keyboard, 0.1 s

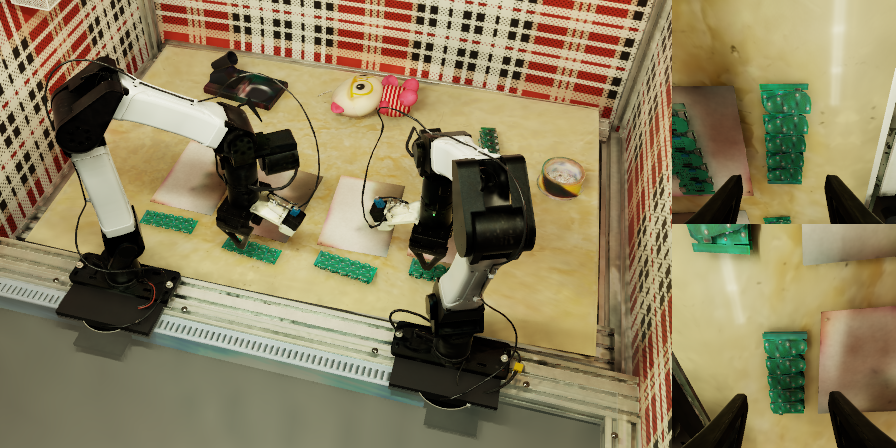R 174 1004 859, 1 100 -2, 31 2 95, 58. L -168 1011 917, -1 100 0, -37 0 -93, 58. Camera 1068, 0 73 68, 100 0 0

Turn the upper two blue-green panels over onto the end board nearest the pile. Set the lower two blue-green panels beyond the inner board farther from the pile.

R> d3 f1 s1
